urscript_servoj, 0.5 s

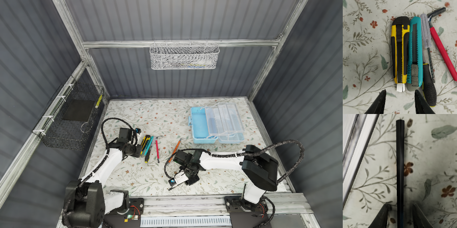R joints 61 100 56 -38 -11 -55, 117 -11 14, -12 21 -97, 89 46 -1, 30. L joints -6 70 40 -33 6 10, 277 262 73, 43 -14 -89, -30 -95 1, 37. Camera -122 54 884, 63 0 -77, -2 -100 -2
servoj([1.0689, 1.7451, 0.9792, -0.6682, -0.1854, -0.9567]) # right
rq_move(170) # right
servoj([-0.1035, 1.2229, 0.6895, -0.5691, 0.0966, 0.1779]) # left
rq_move(151) # left

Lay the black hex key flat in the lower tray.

servoj([1.0686, 1.7157, 1.0089, -0.7210, -0.1808, -0.9478]) # right
rq_move(255) # right
rq_move(154) # left
